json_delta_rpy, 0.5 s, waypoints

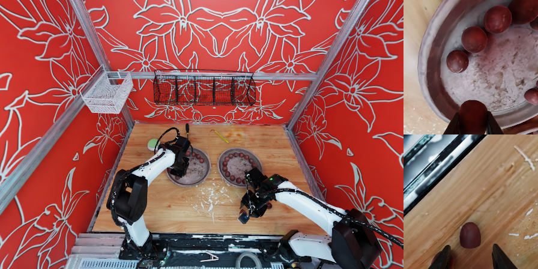R 147 -147 63, -14 31 -94, 70 71 13, 42. L 334 159 80, 16 -11 -98, 93 -33 18, 29. Camera -92 60 861, 66 0 -75, 1 -100 1

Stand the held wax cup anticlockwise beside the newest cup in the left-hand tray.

{"right": {"position": {"x": 9.0, "y": 1.1, "z": -3.4}, "rotation": {"roll": -0.4, "pitch": -5.5, "yaw": 1.0}}, "left": {"position": {"x": -8.3, "y": 7.9, "z": -10.3}, "rotation": {"roll": 3.5, "pitch": 3.8, "yaw": 2.8}, "grip": 0.24}}
